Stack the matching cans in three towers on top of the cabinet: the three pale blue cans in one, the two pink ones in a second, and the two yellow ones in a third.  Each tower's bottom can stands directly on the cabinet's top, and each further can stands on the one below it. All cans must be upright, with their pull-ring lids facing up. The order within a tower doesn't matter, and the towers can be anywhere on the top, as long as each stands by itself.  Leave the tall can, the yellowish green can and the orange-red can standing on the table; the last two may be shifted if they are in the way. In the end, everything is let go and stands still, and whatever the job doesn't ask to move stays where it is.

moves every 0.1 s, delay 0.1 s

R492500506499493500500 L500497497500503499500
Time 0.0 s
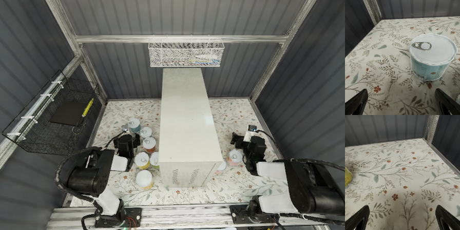C551 R601680359516538591598502482091 L429688362468541586595515528092

R484500513498485500500 L499494494500507499500
R477500519497479500500 L500490490500512498500
R473497524497475499500 L500484488501514498500
R471496525497473499500 L505482488502517497500
R469498523497471499500 L510484487501520497500
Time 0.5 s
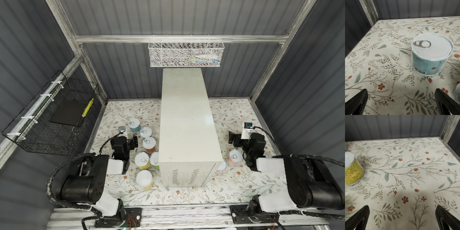C551 R595681364500542591600502499091 L427685359476541588597512521092

R468501521497471499500 L514488485499522497500
R467502519496470499500 L516489484499523497500
R467502519496470499500 L521491481499525497500
R468500518497470498500 L525493477498527497500
R469501517497470498500 L529496474498530496500
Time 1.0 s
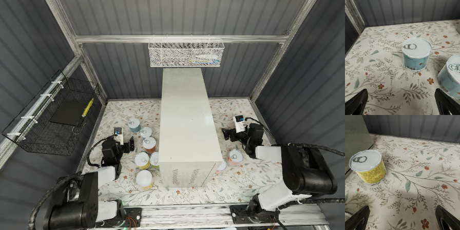C551 R585681374471546584595502532091 L429679353497540592600508499092

R469503515496470498500 L532496472499531496500
R469504514496471498500 L534499470499532496500
R468505512495471499500 L536500468499532496500
R468505509495471499500 L536500468499533496500
R468506508495471499500 L535500467499533496500
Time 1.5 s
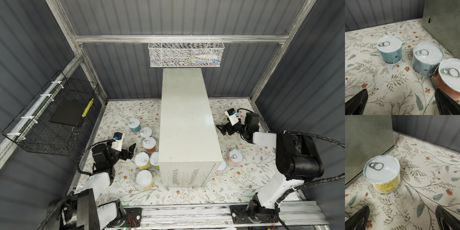C551 R576681384447550568578499562091 L438677343531540586594504465092

R467506505495471499500 L534501466498533496500
R467506504495472499500 L532498466499532496500
R469507501495474499500 L529494468500532497500
R471506498494476500500 L525493469501532497500
R478506492494482501500 L522495468500532497500
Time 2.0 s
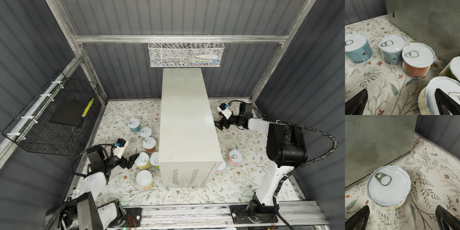C551 R568682391433553552559497580091 L445679334556542571579501438092

R485505489494488502500 L519500467499531496500
R489504486495492503500 L517500471499524496500
R491502490496494504500 L516499472499522495500
R492500493497495504500 L514497475500519495500
R492500494497496504500 L510495481500515495500
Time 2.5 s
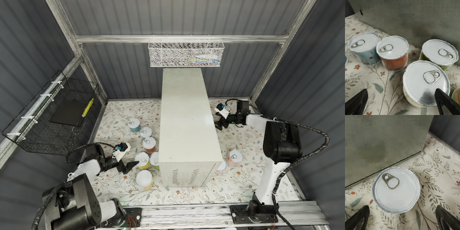C551 R565684390429556543551499586091 L448681327574547549554501416092

R493500496498497503500 L509494482500513495500
R495499497499498502500 L509496481499512495500
R497499499 L508497484498509495500
L507499485497508496500
L506498486497508496500
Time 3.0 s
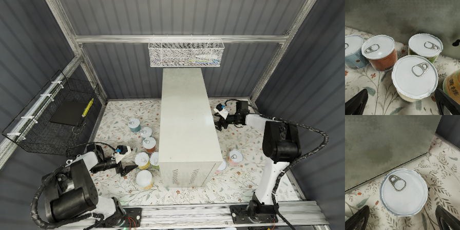C551 R563683389426554540548502588091 L449682323580546539542504409092

L504499487497508497500
L504498488496506496500
L505496489496503496500
L505494491495501496500
L504494492495500496500
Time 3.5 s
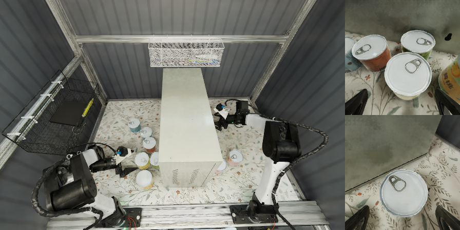C551 R563683389426554540548502588091 L449684322582546534535505407092

L504494493495500495500
L504494493495500495500
L503494494495500495500
L503495495496499496500
L503497496497499497500
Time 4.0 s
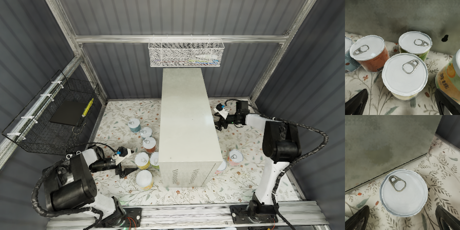C551 R563683389426554540548502588091 L450683320583546532535502406092

L502498498498499497500
L502498499
L502499499
L501499500
hold
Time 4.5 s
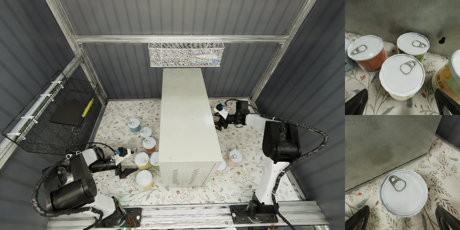C551 R563683389426554540548502588091 L450682320583545531535500406092

hold
hold
hold
hold
hold
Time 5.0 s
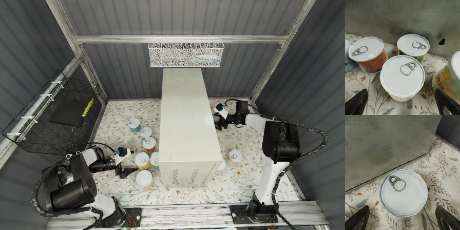C551 R563683389426554540548502588091 L450682320584544532536500407092

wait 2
R503509501501500499500
R505517502502500499500
R501524504
R498528505501501499500
R491523506
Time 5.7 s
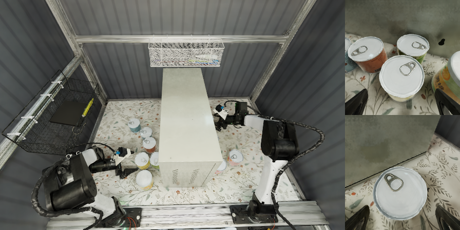C551 R563689390426554541548500588091 L450682320584544532536500407092

R485516507
R483509506499501500500
R485505506
R490503507
R493501508
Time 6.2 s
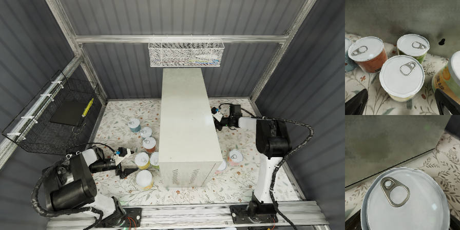C551 R557694391426554539547501588091 L450682320584544532536500407092

R493499508500502500500
R493499508
R492499507499501500500
R493499507
R496499505
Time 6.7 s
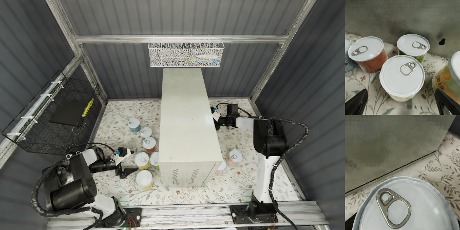C551 R554694393426554540548501588091 L450682320584544532536500407092

R498499503
hold
hold
hold
hold
hold
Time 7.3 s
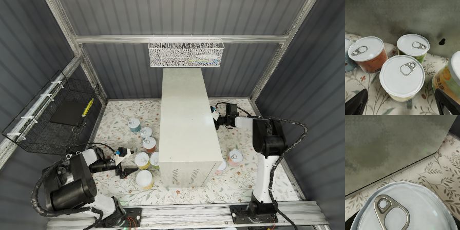C551 R553694394426555540548501588091 L450682320584544532536500407092

hold
hold
hold
hold
hold
hold
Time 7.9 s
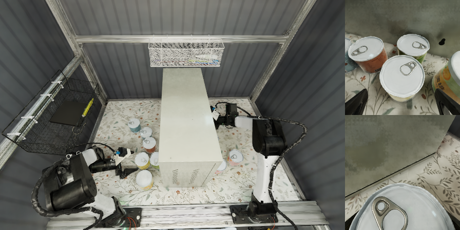C551 R553694394427555540549501587091 L450682320584544532536500407092

hold
R500500500500500500460
R500500500500500500460
R500500500500500501460
R500500500500500501460
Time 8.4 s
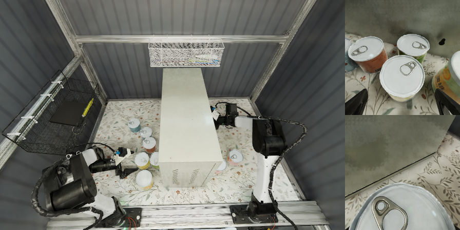C551 R553694394427555540549502587074 L450682320584544532536500407092

R500500500500500501460
R504487496
R508475493
R514455487
R517435481501501501490
R520416480504501501490
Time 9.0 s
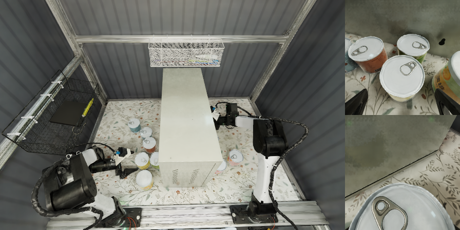C551 R555692391427558537549507587074 L450682320584544532536500407092

R515424488508500501490
R513424486508500502490
R510426484506499502490
R511417481506500502490
R509423487509499502490
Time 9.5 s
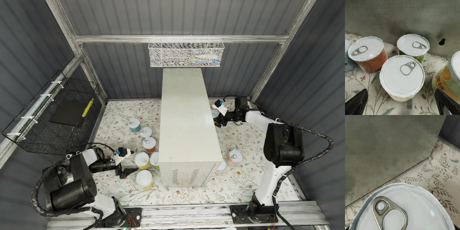C551 R560674386429559538552508585074 L450682320584544532536500407092

R507416486511499502490
R506415483509499502490
R505411478507500503490
R504425481508500503490
R503422478508500503490
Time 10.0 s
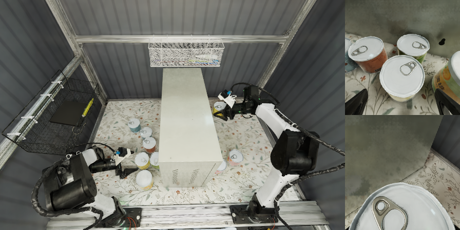C551 R562652383429558541554506584074 L450682320584544532536500407092

R501421476506500503490
R501412474506501503490
R501426477507501503490
R498426472507501503490
R495426469505502503490
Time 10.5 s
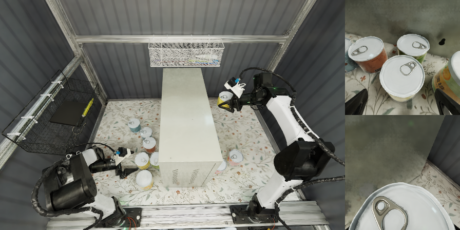C551 R563631379430556544555504583074 L450682320584544532536500407092

R490420469505502503490
R492434474506502502490
R487439472505501502490
R485451472503502502490
R481447473504503502490
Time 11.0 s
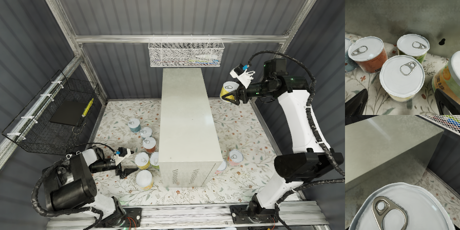C551 R559608371430554547558503581074 L450682320584544532536500407092

R486461480504502502490
R494474487503501502490
R501486494502502501490
R503489497503501501490
R502487498505501501490
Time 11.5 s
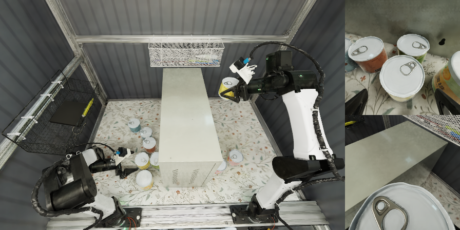C551 R555601367430554547559505581074 L450682320584544532536500407092

R502486499506500501490
R501486498507500501490
R501486498507500500490
R500487498506500500490
R500489496505500500490
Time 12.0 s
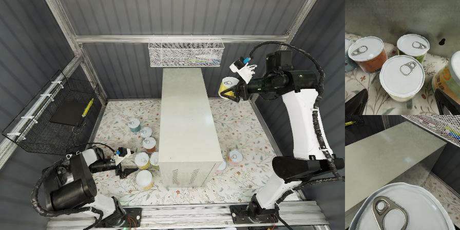C551 R555601367430553548559504581074 L450682320584544532536500407092

R500491496504500500490
R500493497
hold
R500504502
R500506503
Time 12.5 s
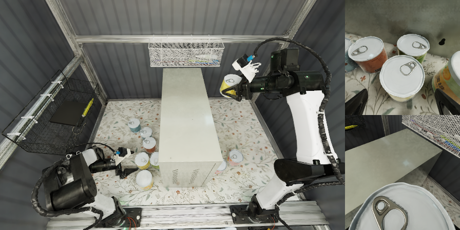C551 R555597365430550551559500581074 L450682320584544532536500407092

R500506503
R500506503
R500506503
R500505503
R500504502
R500504502
R500504502
R487500498
R473495494498501500490
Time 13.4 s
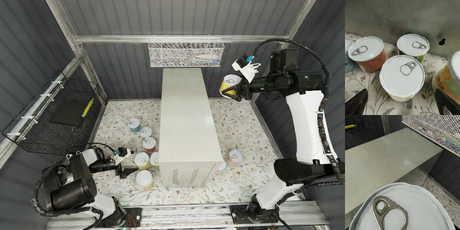C551 R555597366431551551559500580074 L450682320584544532536500407092

R461492490498502500490
R456488487499503500490
R460483489501505500490
R463481490503507501490
R463480491504508501490
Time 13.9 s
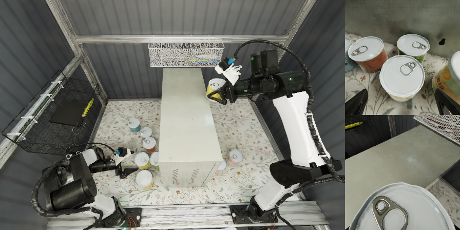C551 R537597360431555547558503581074 L450682320584544532536500407092

R463484492503508501490
R463484492504508501490
R463485495505508502490
R463487496505509502490
R462489498505509503490
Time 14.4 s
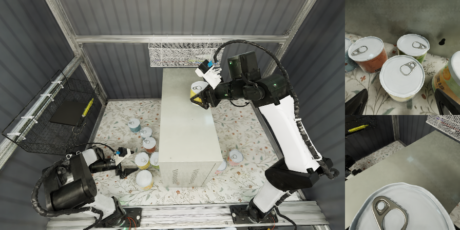C551 R521597354433557548560502580074 L450682320584544532536500407092

R461488499505509503490
R465486500505509503490
R467487501505508503490
R472491501504508502490
R482493501503507502490
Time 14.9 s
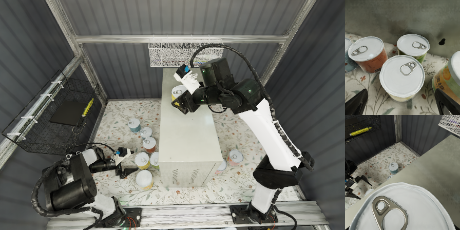C551 R502599350436557551563501578074 L450682320584544532536500407092

R489499501503507502490
R496503501503506502490
R497501501504505502490
R499485499507504505490
R502484497506503505490
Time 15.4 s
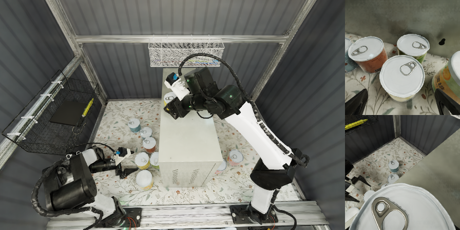C551 R497607351440560552566500575074 L450682320584544532536500407092

R503487497505503505490
R504490497504502504490
R503492497504502503490
R503495497503502502490
R503498497503502501490
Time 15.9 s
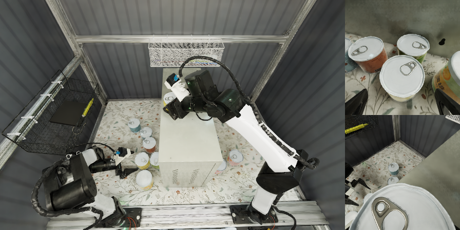C551 R497607351438557554566501575074 L450682320584544532536500407092

R503498497
R503498497
R503499497
R503499497
R503499496
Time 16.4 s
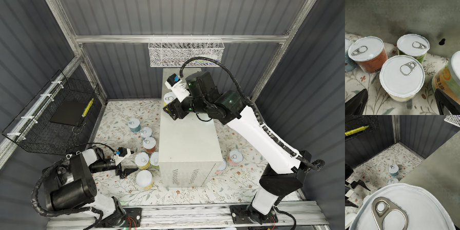C551 R497607351437555555566501575074 L450682320584544532536500407092

R504499496
R503499496
R503499496
R503499497
R503499497
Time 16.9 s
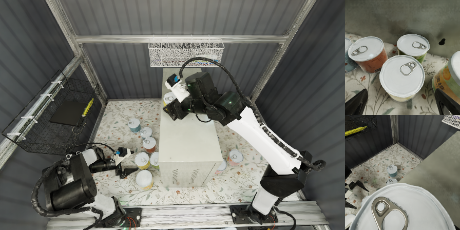C551 R497607351439555557568499574074 L450682320584544532536500407092

R503499497
R502499497
R502499498
hold
hold
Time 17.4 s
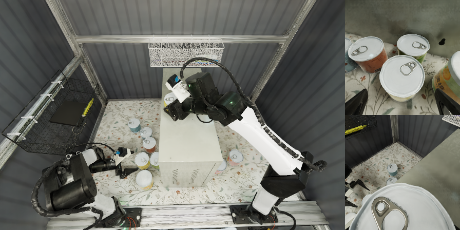C551 R498607350439556556568500574074 L450682320584544532536500407092

hold
hold
R500499501500500501518
R500499501500500501518
R500499501500500501517
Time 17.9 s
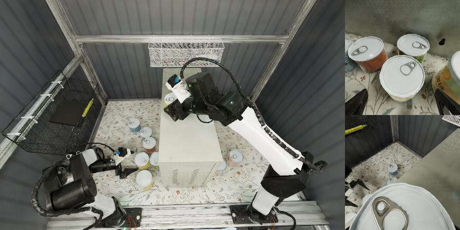C551 R498607350439556556568500574082 L450682320584544532536500407092

hold
R498501502
R498502502
R508499494 L501495504499497501500
R517496486 L502490507499494501500
R527489479 L503487510499492502500
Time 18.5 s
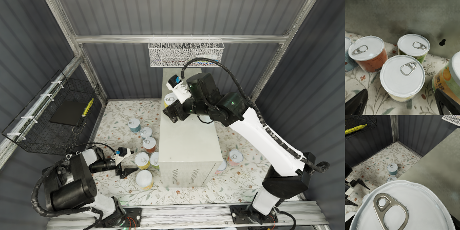C551 R499607349439557556568500574090 L450682320583544533537498407092

R533478475502499501500 L503486512500492502500
R531479477501498501500 L502489511500492501500
R533486480 L502492512499491501500
R534495482497497497500 L502491513499490502500
R536499482495497495500 L503489516500490503500
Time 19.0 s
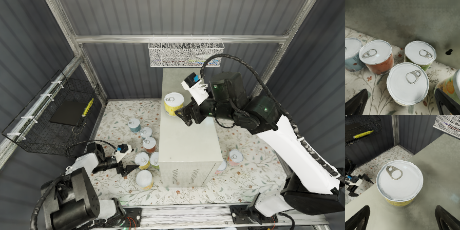C551 R513597339436552557567500574090 L452678323579546541547496412092

R526503486495497495500 L500491515501491503500
R528503485496496496500 L499493516500489503500
R532501484497495497500 L499494518499487503500
R541500483497495497500 L501492520500486504500
R530501485497496497500 L498492519502489504500
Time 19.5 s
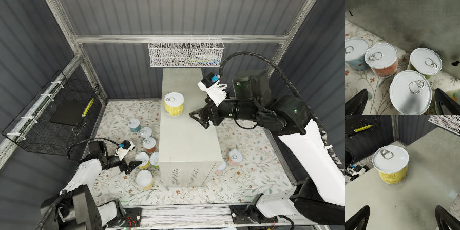C551 R525595336437554555566500575090 L454676325574549547556494418092

R527508485496494497500 L497492521502486505500
R528516488494493496500 L497493523501484505500
R536520490494494496500 L499492525502482506500
R526515490495494497500 L496491523503485506500
R523517487496492498500 L494491525504483506500
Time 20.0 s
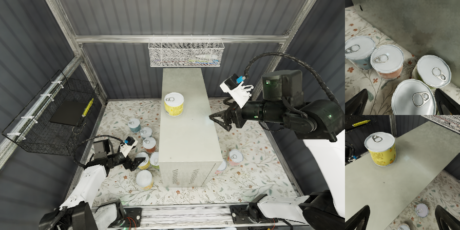C551 R542595332437556555566500575090 L457675329564554554569492428092

R525520487495491498500 L494491526503482506500
R533526489494492497500 L496490528504480506500
R522519490495492498500 L494488525505484505500
R517524488495490499500 L492487526506482505500
R517530488495490499500 L493486527506481505500
